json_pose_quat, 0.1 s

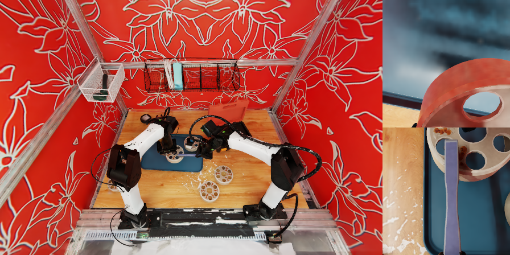R 269 5 132, 6 56 -83, 99 -13 -1, 12. L 306 164 100, 0 0 -100, 14 -99 0, 41. Camera -143 45 865, 64 -2 -77, -5 -100 -2
{"right": {"position": [0.269, 0.005, 0.132], "rotation": [0.198, -0.721, -0.627, -0.216], "gripper": 0.012}, "left": {"position": [0.306, 0.164, 0.100], "rotation": [0.000, -0.998, -0.069, -0.001], "gripper": 0.041}}

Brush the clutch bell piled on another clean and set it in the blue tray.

{"right": {"position": [0.278, -0.002, 0.118], "rotation": [0.187, -0.735, -0.617, -0.208], "gripper": 0.000}, "left": {"position": [0.305, 0.164, 0.100], "rotation": [-0.001, -0.989, -0.145, -0.001], "gripper": 0.020}}
